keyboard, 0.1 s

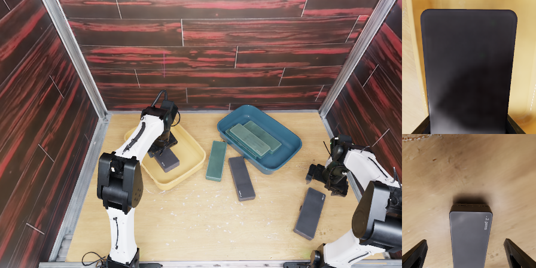R 449 816 401, 1 100 4, 86 1 -51, 89. L -167 765 540, -19 96 18, 80 5 59, 68. Camera 896, 0 78 63, 100 0 0

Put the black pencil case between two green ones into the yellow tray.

L> a7 f3 w7 x13
